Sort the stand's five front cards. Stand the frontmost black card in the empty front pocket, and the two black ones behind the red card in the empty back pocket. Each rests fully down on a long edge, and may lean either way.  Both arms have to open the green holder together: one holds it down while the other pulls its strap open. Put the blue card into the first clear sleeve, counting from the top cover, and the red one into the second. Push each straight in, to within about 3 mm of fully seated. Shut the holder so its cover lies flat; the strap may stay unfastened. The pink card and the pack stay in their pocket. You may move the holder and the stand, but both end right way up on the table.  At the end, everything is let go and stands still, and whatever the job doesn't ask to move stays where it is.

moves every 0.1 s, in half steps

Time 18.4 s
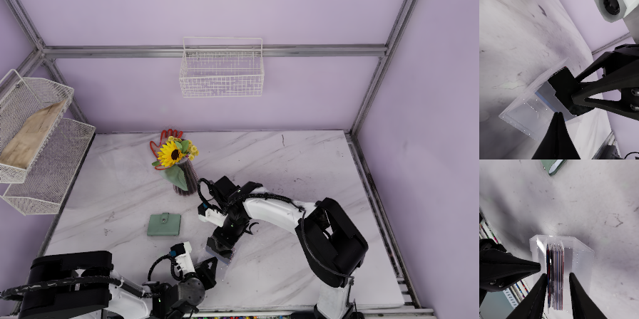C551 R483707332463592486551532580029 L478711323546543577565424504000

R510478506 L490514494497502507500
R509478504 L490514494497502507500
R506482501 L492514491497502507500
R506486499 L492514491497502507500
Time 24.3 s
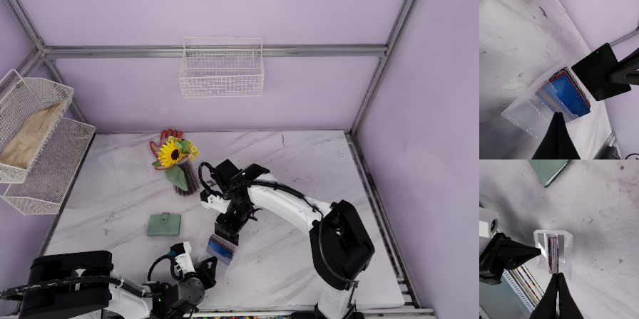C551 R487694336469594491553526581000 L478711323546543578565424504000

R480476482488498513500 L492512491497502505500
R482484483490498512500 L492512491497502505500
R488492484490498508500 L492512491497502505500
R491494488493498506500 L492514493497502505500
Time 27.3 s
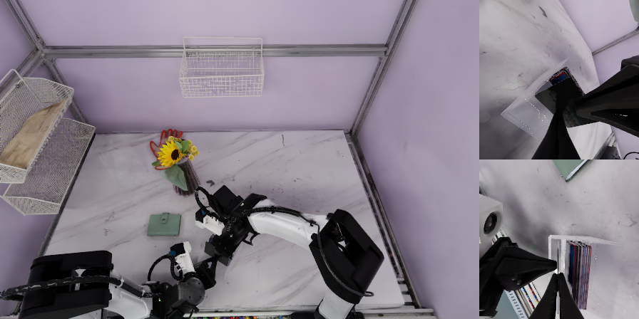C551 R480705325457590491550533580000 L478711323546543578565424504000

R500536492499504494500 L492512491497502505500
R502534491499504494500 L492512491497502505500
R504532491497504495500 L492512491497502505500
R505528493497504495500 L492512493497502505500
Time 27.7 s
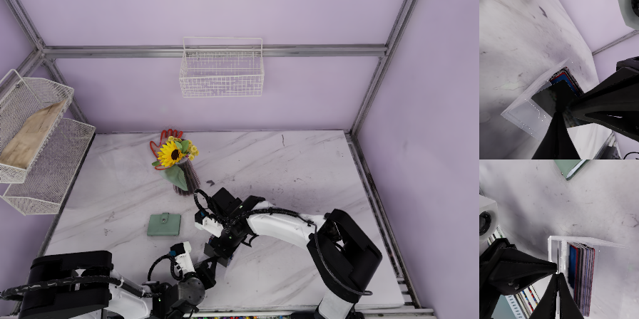C551 R479706325457590491550532580000 L478711323546543578565424504000

R505526495497504495500 L492514493497502505500
R505526495 L492514491497502505500
R505524495 L492512491497502505500
R505522495 L492512491497502505500
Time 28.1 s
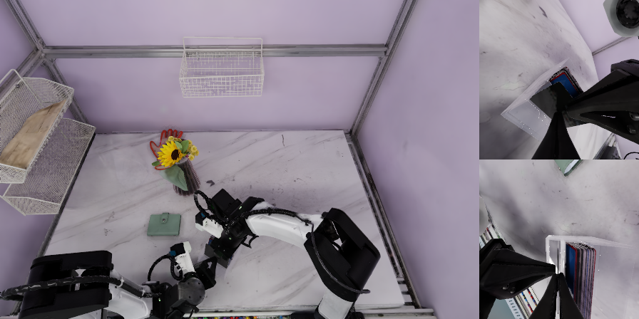C551 R480709325458590490552532579000 L478711323546543578565424504000

R503512495 L492512493497502505500
R502504498 L492512493497502505500
L492512491497502505500
L492512491497502505500
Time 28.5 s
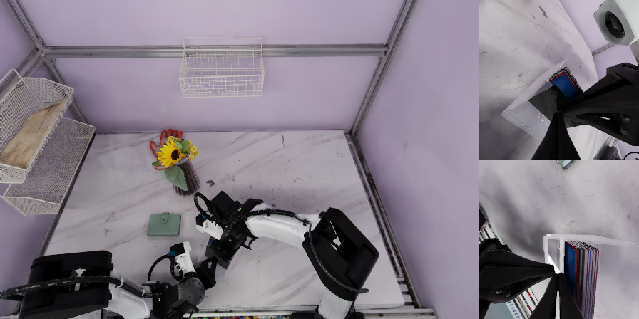C551 R480710324459591491553532579000 L478711323546543578565424504000

L492512491497502505500
L492512493497502505500
L492512493497502505500
R500498500500498502514 L492512491497502505500
R500498500500498502507 L492514491497502505500
L492514491497502505500
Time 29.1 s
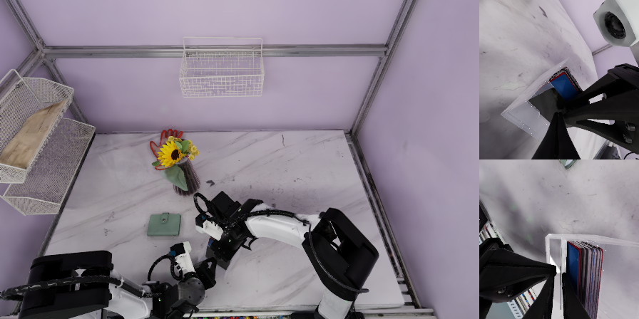C551 R480710324459590490552533579007 L478711323546543578565424504000

R503500505 L492512493497502505500
R501498504 L492512493497502505500
R501498504 L492512491497502505500
L492512491497502505500
R500496502 L492514491497502505500
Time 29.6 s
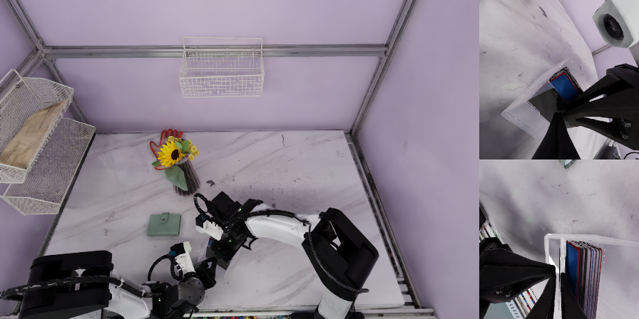C551 R480710324459591490552532579005 L478711323546543578565424504000

R500494502 L492512493497502505500
R503478505500500500505 L492512493497502505500
R506462509500500500505 L492512491497502505500
R510448518500502500506 L492512491497502505500
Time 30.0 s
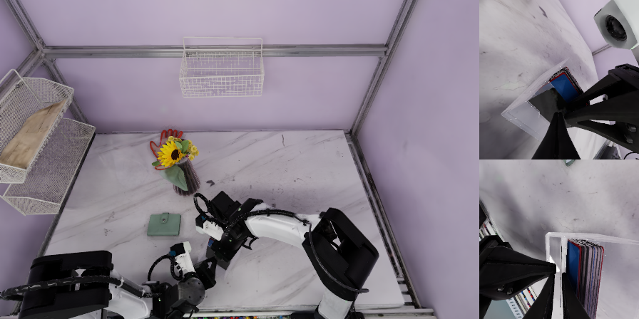C551 R480709324460591489551533579009 L478711323546543578565424504000

R513436530 L492514491497502505500
R512446534502500500515 L492514493497502505500
R512464528500498498514 L492512493497502505500
R513480524497498495508 L492512491497502505500
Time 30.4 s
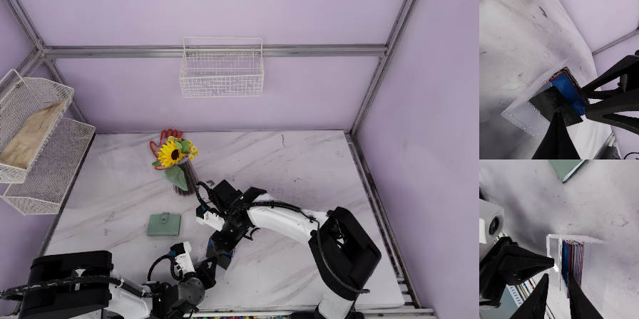C551 R481702328459591489551533580025 L478711323546543578565424504000

R518494527498500492500 L492512491497502505500
R512498520496498493500 L492512491497502505500
R509504514494498493507 L492514493497502505500
R508504517494498493507 L492514493497502505500
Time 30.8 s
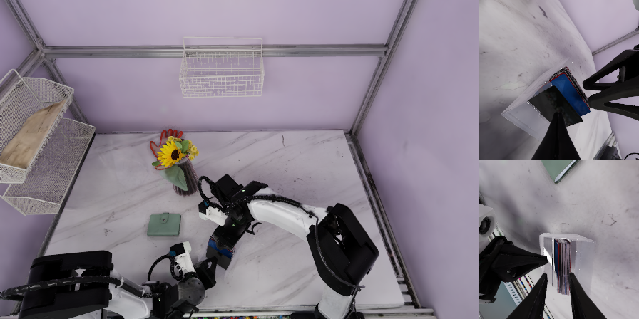C551 R483702331461591489551532580030 L478711323546543578565424504000

R506504519495500495500 L492512491497502505500
R505502515 L492512491497502505500
R504498509 L492514491497502505500
R501496506 L492512493497502505500
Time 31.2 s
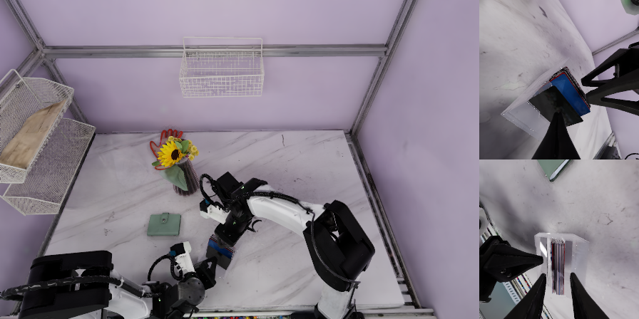C551 R484703332463592488552532580031 L478711323546543578565424504000

R499496504 L492512493497502505500
R497496507 L492512491497502505500
R497496507 L494512491497502505500
R499498504 L492512491497502505500
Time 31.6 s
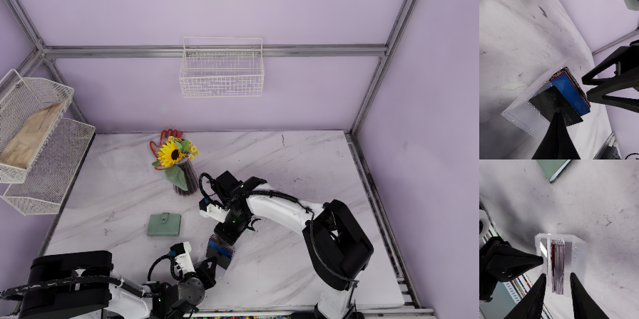C551 R484703333463592488552532580031 L478711323546543578565424504000

L492514493497502505500
L492514493497502505500
L492514491497502505500
L492512491497502505500
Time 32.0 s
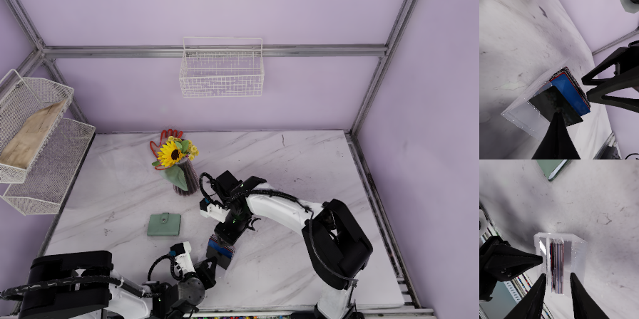C551 R484703333463592487552532579031 L478711323546543578565424504000

L492512491497502505500
L492512493497502505500
R498506500 L492514493497502505500
R498514500 L492512493497502505500
R496520499 L492512491497502505500
R495524495 L492512491497502505500
R496526491 L492512491497502505500
R499528486 L492512491497502505500
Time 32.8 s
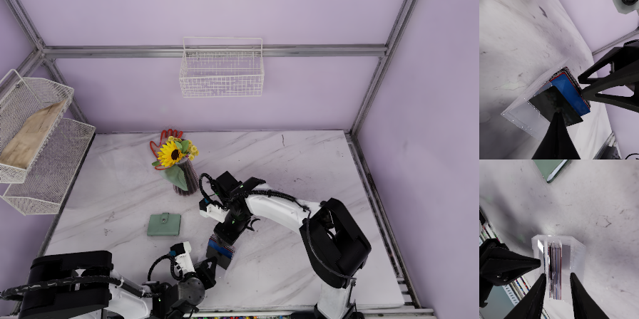C551 R484705333463592488552532579031 L478711323546543578565424504000

R497530486 L492514493497502505500
R497530486 L492514493497502505500
R497526486 L492512491497502505500
R499522488 L492512491497502505500
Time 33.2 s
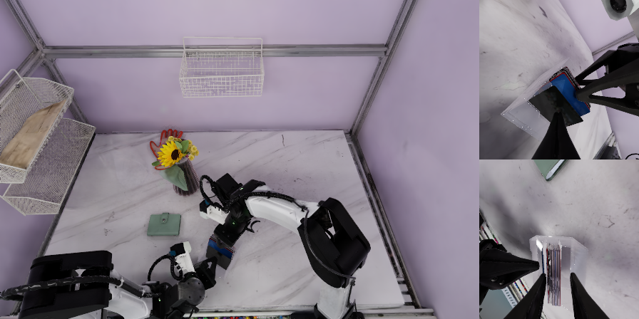C551 R483706333462592487552532579032 L478711323546543578565424504000

R501518487 L492512491497502505500
R501518487 L492512493497502505500
R501518487 L492514493497502505500
R501518487 L492512491497502505500
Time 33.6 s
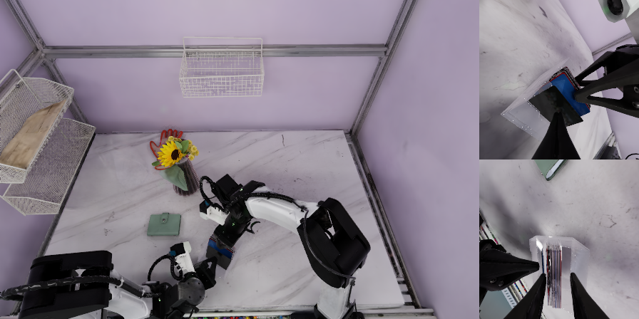C551 R483707333462592487552533579032 L478711323546543578565424504000

R502514489 L494512491497502505500
R501506496 L492514491497502505500
L492514493497502505500
L492512493497502505500
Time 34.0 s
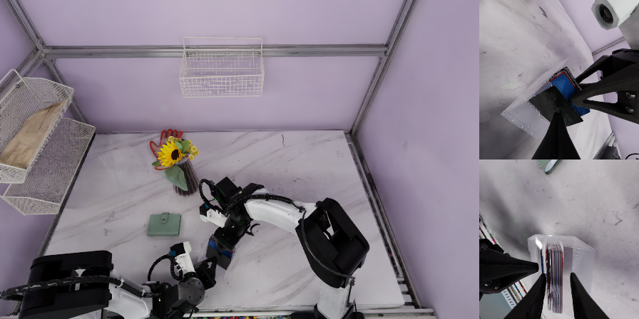C551 R483709332463592487552533579032 L478711323546543578565424504000

L492512493497502505500
L492512491497502505500
L494512491497502505500
L492512491497502505500
R502502502 L492512493497502505500
R505504505 L492514493497502505500
R506504509 L492512491497502505500
R508506510 L494512491497502505500
R509508512 L492512491497502505500
R509510512 L492512493497502505500
R509508512 L492512493497502505500
R509508512 L492512493497502505500
R509508512 L492512491497502505500
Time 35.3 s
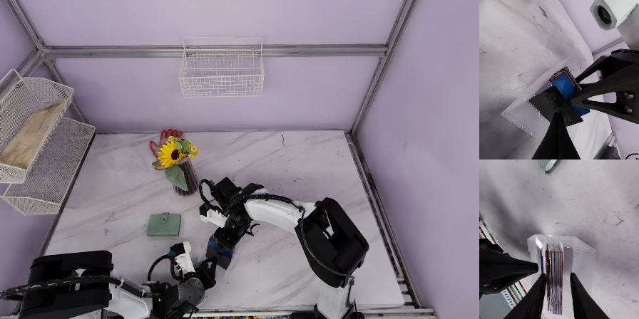C551 R483709332463592486552533579032 L478711323546543578565424504000

R509506512 L492512491497502505500
R509506512 L492512491497502505500
R509506512 L492514493497502505500
R508506510 L492512493497502505500
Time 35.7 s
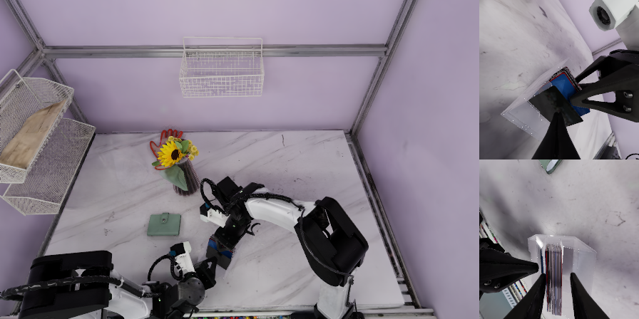C551 R483709332461591485551535579032 L478711323546543578565424504000

R508504510 L492514491497502505500
R506504511503500495500 L494512491497502505500
R506504509503502495500 L492512491497502505500
R506504509503502495500 L492512493497502505500
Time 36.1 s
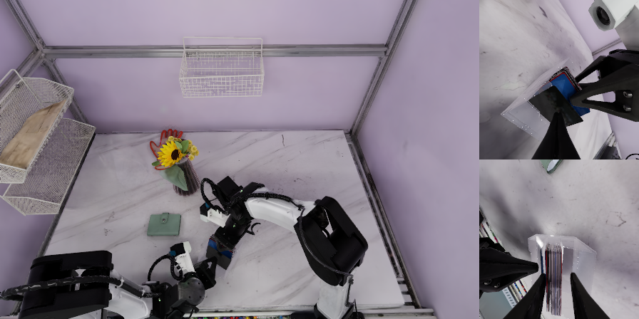C551 R483709332461591484550535579032 L478711323546543578565424504000

R506504509503502495500 L492512493497502505500
R506504509503502495500 L492514491497502505500
R506504509503502495500 L492512491497502505500
R506504509505502495500 L492512491497502505500
R506504509505502497500 L492512493497502505500
R506504509505502497500 L492512493497502505500
R506504509505502497500 L492512493497502505500
R506504509505502497500 L492512491497502505500
R506504509 L492512491497502505500
R503502505 L492512491497502505500
R502500502 L492514493497502505500
R503494503 L492512493497502505500
R506488507 L492512491497502505500
R506484509 L492514491497502505500
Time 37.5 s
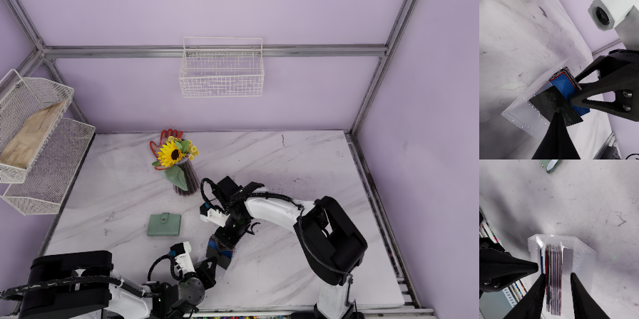C551 R483709332461591484550535579032 L478711323546543578565424504000

R508478510 L492512491497502505500
R509472512 L492512493497502505500
R507468515 L492514491497502505500
R508464517 L492514491497502507500
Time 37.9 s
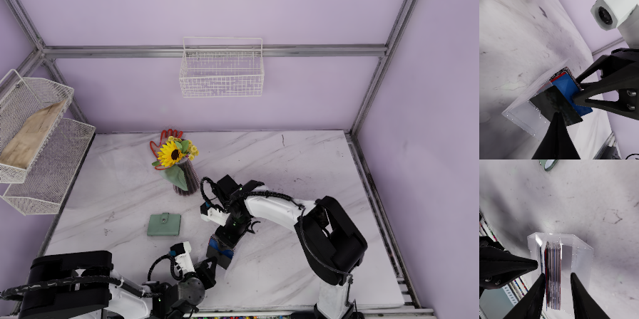C551 R484708332464592484551534579032 L478711323546543578565424504000

R506462517 L492514491497502507500
R503466516 L492514493497502505500
R501470514505500503500 L492514493497502505500
R496474511505500505500 L492514491497502505500
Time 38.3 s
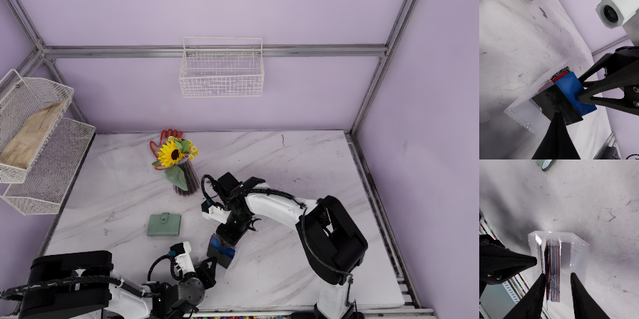C551 R486707333465592484552533579033 L478711323546543578565424504000

R496476511505500505500 L494514491497502507500
R494478511506500507500 L492514491497502507500
R494478510505500505500 L492514493497502505500
R494478510505502505500 L492514493497502505500
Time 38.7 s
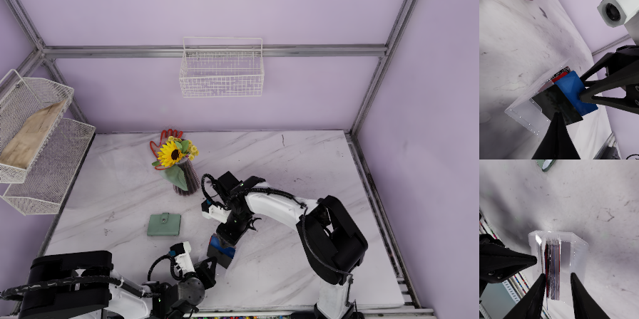C551 R486706333465592484552533579033 L478711323546543578565424504000

R494480510504502507500 L492514493497502507500
R493482508504500507500 L492514491497502507500
R493484506504500507500 L492514491497502507500
R493486506503500505500 L492514491497502507500
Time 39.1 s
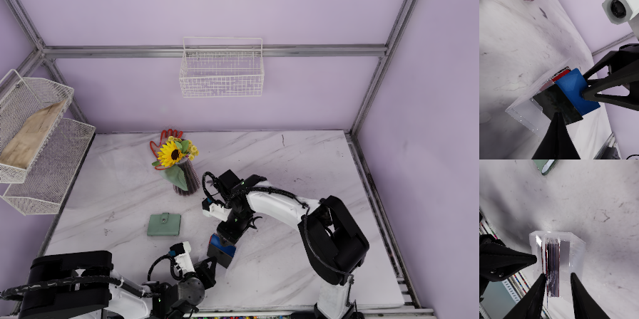C551 R486705334465592485552533579033 L478711323545543578565424504000

R493490504 L492514493497502505500
R492494500 L492514493497502505500
R493498495 L492514493497502505500
R493500495 L494514491497502505500
R493500495 L494514491497502505500
R493500495 L494514491497502505500
R493500495 L492514493497502505500
R493500495 L492514493497502505500
R493500495 L492514493497502505500
R493500495 L494514491497502505500
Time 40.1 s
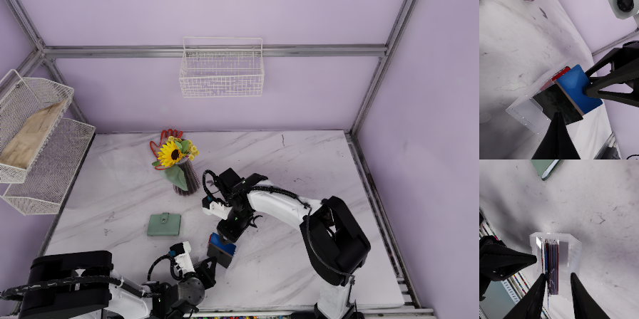C551 R486704335464592486552532579033 L478711323545543578565424504000

R493500495 L494514491497502505500
R495500495 L494514493497502505500
R497500495 L492514493497502505500
R497500495 L492514493497502505500
R496500491498500500491 L494514491497502505500
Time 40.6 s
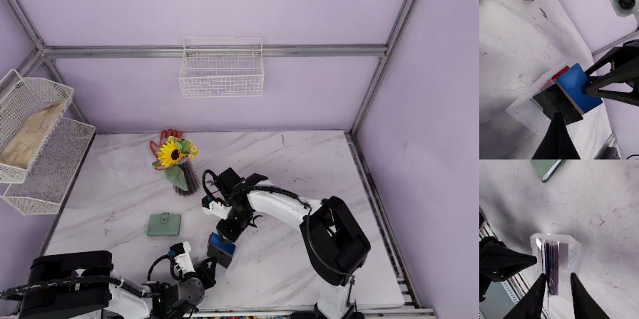C551 R485704335463592487552532579031 L478711323545543578565424504000

R493498487498500500491 L494514491497502505500
R493498487500500500487 L494514493497502505500
R495498487500502500492 L492514493497502505500
R499496486500502498488 L492514493497502505500
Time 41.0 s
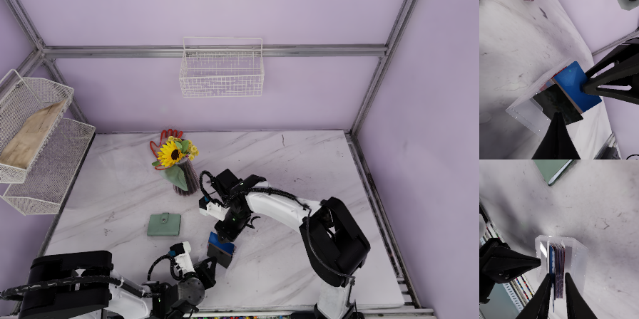C551 R483703334462591487550533580015 L478711323545543578565424504000

R502498481497502497492 L494514491497502505500
R504498479497502497487 L494514491497502505500
R504498479497502497492 L494514493497502505500
R509500484 L492514493497502505500
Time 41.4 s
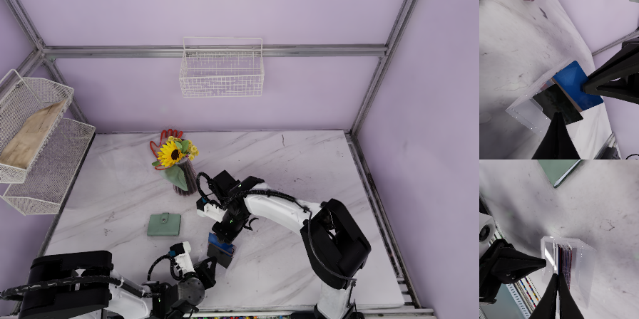C551 R482702333461591487551533580001 L478711323545543578565424504000

R512502489 L492514493497502505500
R512504489 L494514491497502505500
R512504489 L494514491497504505500
R512504489 L494514491497502505500
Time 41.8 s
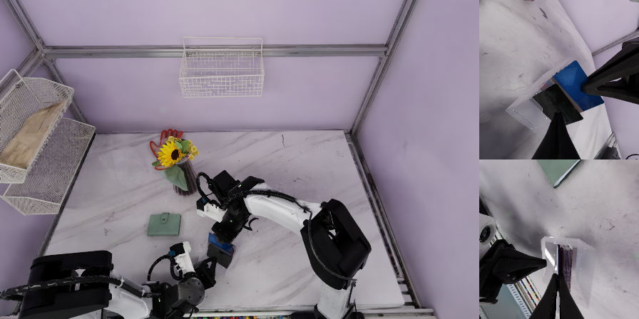C551 R482702332461591487551533579000 L478711323545543578565424504000

R512504489 L492514493497502505500
R512506489 L494514491497502505500
R512508491497500495500 L492514493497502505500
R510508492497500495500 L494514493497502505500
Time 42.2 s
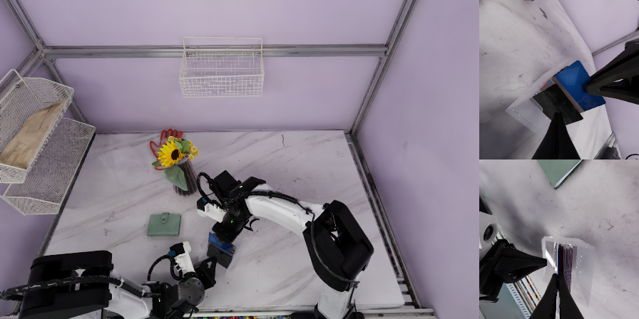C551 R482701332460591488551533580000 L478711323545543578565424504000

R510508492497500495500 L492514493497502505500
R510508492497500495500 L494514491497502505500
R509506494497500495500 L494514491497502505500
R507504496 L494514491497502505500
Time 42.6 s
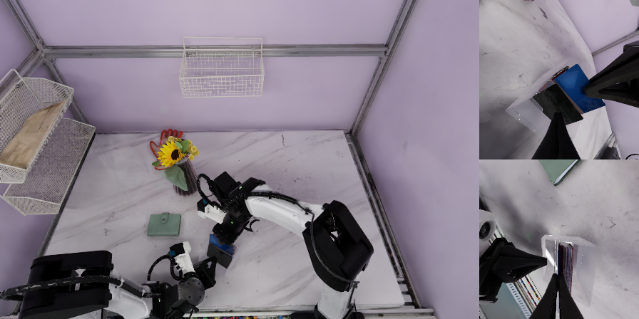C551 R482702331462591487551533579000 L478711323545543578565424504000

R506504499 L492514493497502505500
R504502499 L492514493497502505500
L492514493497502505500
L494514491497502505500
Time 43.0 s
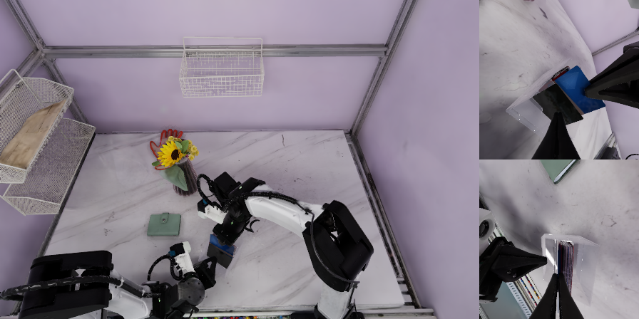C551 R483702331462592487551533579000 L478711323545543578565424504000

L494514491497502505500
R504482509 L494514493497502505500
R510462516 L492514493497502505500
R511442524 L492514493497502505500
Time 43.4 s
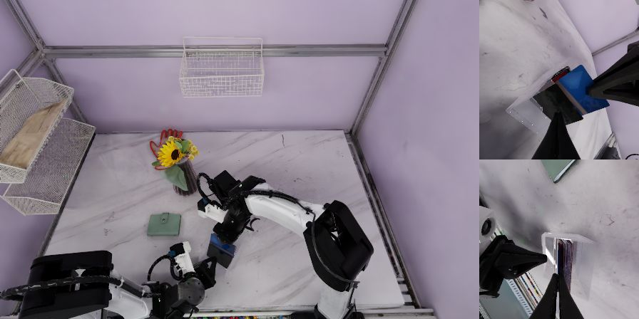C551 R484700332464592486551532580000 L478711323545543578565424504000

R512434526 L494514491497502505500
R511444520 L494514491497502505500
R505456515 L494514493497502505500
R502472510 L492514493497502505500
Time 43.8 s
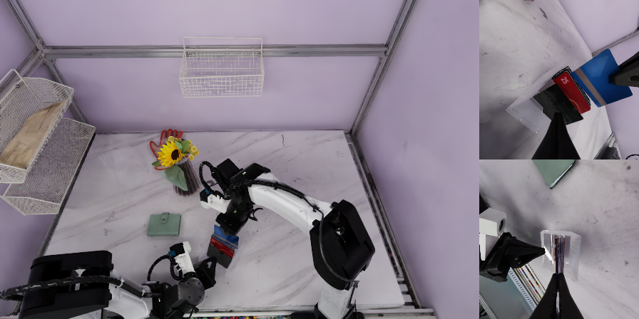C551 R487693336466593488553529580000 L478711323545543578565424504000

R495480505497500507500 L492514493497502505500
R485482497496500509500 L494514491497502505500
R481482496494498511500 L494514491497502505500
R479482496495500513500 L494514491497502505500
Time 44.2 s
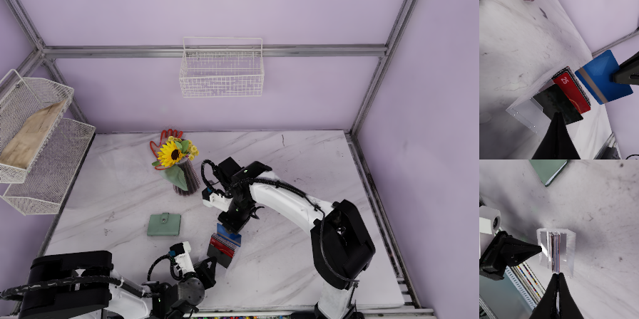C551 R488693336468594489554527580000 L478711323545543578565424504000

R477482497495500513500 L492514493497502505500
R479486496495500513500 L492514493497502505500
R483488496496500511500 L492514493497502505500
R489494494495500507500 L494514491497502505500
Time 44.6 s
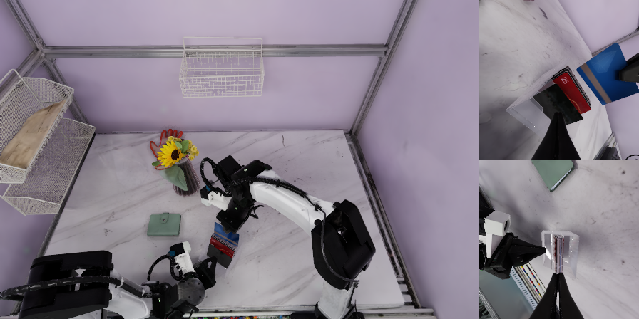C551 R486691336465593487552531580000 L478711323545543578565424504000

R493496497 L494514491497502505500
R496498499 L494514493497502505500
L492514493497502505500
L492514493497502505500
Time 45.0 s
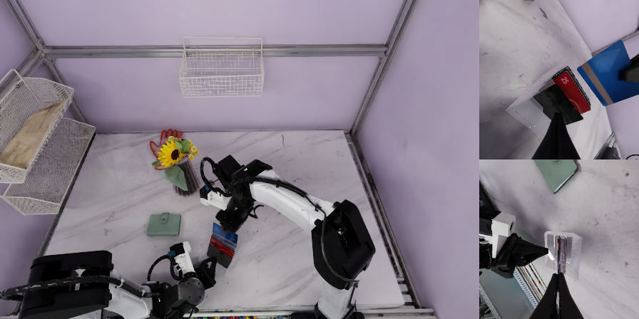C551 R486691335463592486551533579000 L478711323545543578565424504000

L494514491497502505500
R526500517509496496500 L494508491497504505500
R552498534519494494500 L494500493497502505500
R570498542525490493500 L494496493497502507500
R583496543531486491500 L497494497497504505500
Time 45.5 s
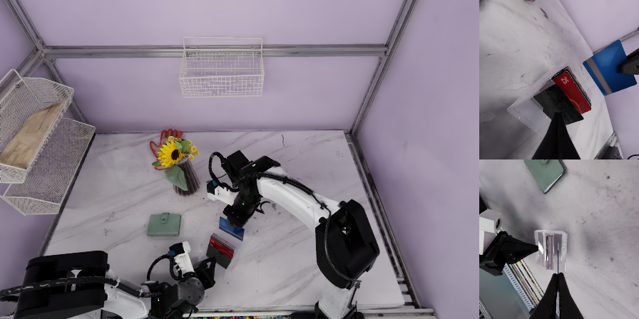C551 R492690341464593492552528581000 L477711323545545577567425504000

R587498541534482488500 L500492502
R582500539532480489500 L505490503498506498500
R585500541534480487500 L507494505
R585502543534478487500 L508498507
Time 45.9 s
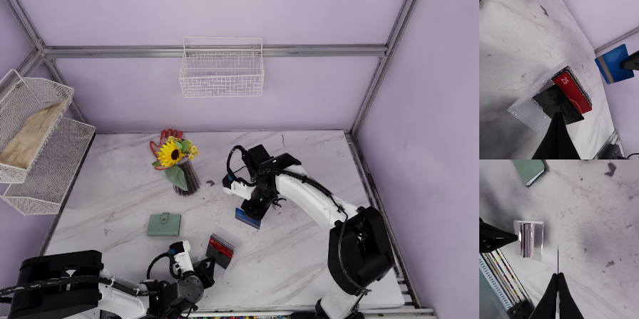C551 R504689348466594503548515586000 L477711323546546576567426504000

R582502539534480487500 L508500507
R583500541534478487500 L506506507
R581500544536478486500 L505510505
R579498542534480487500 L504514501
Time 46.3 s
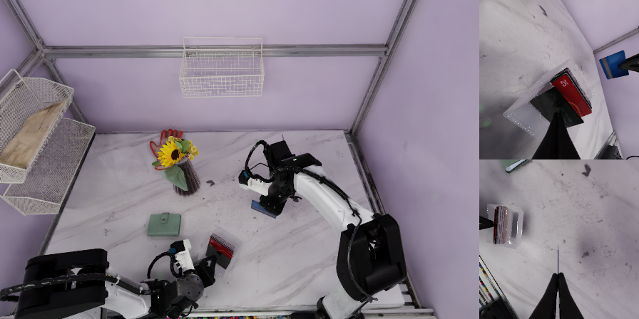C551 R517689355469594515543500590000 L477711324546545577566425504000

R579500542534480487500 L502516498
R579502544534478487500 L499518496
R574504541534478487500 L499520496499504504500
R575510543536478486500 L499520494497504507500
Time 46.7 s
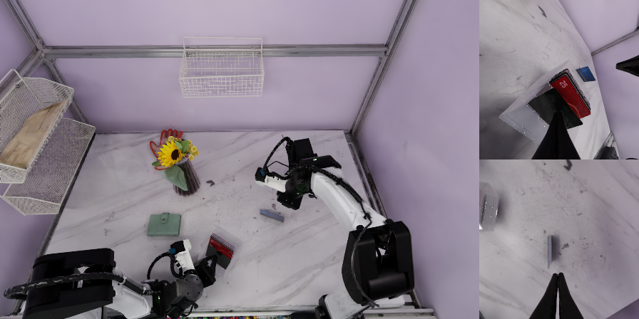C551 R529689362471592526538486591000 L478711324547542577564423504000

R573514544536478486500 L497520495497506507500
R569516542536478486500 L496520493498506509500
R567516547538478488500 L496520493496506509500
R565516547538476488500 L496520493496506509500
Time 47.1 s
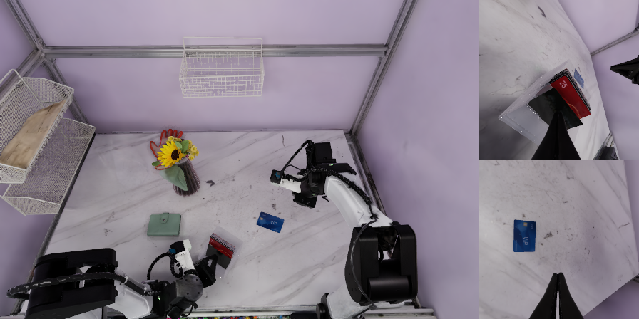C551 R542693368474589538531471590000 L478711325547542578563423503000

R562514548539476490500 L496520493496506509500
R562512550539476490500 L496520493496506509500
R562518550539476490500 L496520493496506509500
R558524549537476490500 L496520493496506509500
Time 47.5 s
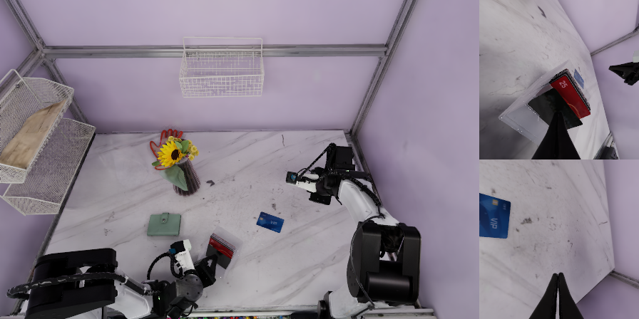C551 R554694376475582551524454585000 L478711325547542578563423503000

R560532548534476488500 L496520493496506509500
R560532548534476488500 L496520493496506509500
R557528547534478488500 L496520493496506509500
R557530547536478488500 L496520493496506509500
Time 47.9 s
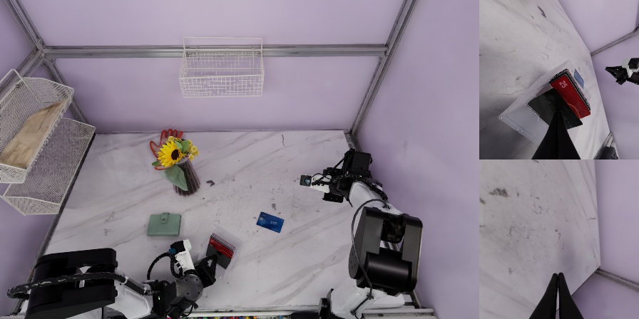C551 R566698383474574562516440579000 L478711325547542578563423503000

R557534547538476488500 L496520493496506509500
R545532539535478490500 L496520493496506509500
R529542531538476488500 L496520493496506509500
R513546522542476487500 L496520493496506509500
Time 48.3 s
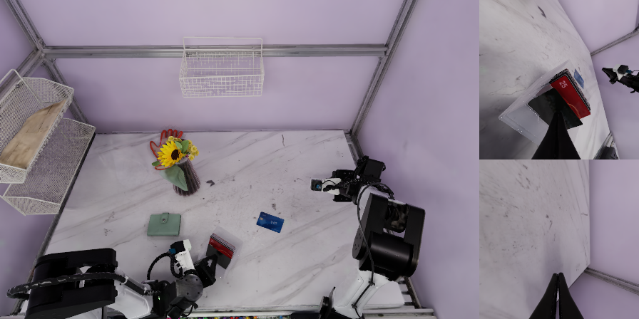C551 R574703388472565571508428569000 L478711325547542578563423503000

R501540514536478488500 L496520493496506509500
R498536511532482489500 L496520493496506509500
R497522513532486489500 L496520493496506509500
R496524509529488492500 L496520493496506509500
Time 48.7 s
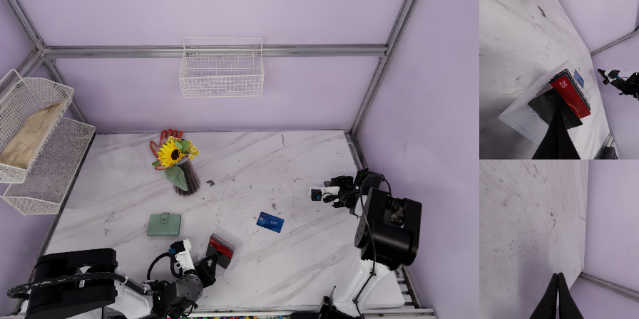C551 R574709390468556577500419559000 L478711325547542578563423503000

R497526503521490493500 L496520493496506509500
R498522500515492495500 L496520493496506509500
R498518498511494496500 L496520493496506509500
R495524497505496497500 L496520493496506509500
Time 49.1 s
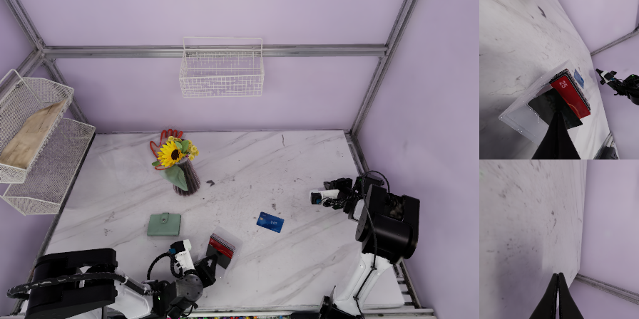C551 R575711391467550580497415553000 L478711325547542578563423503000

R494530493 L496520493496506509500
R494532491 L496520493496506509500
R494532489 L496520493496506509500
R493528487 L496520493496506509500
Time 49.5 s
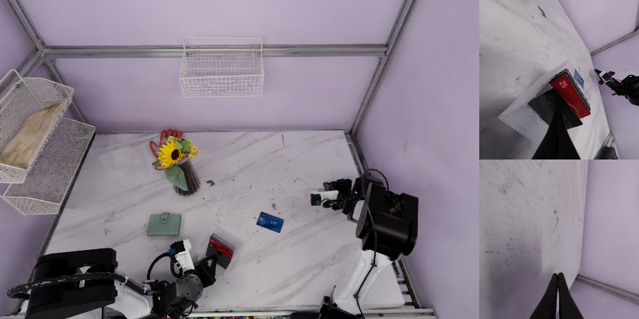C551 R575713391467550580497415552000 L478711325547542578563423503000

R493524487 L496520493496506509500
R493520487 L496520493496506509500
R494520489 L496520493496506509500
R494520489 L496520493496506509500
